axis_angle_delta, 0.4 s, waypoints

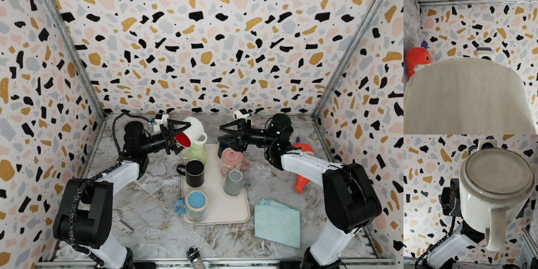R 371 -18 297, 9 100 4, 5 4 -100, 61. L 395 103 273, 39 -92 -1, -2 -2 100, 85. Camera -120 64 882, 64 -2 -77, -1 -100 1

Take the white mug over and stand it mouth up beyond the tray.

right position: 0.4 -0.4 -1.5; rotation: -0.33 0.52 0.79 7.6; gripper: 6.2
left position: -1.5 0.1 0.9; rotation: -0.25 0.48 -0.84 3.3; gripper: 4.3
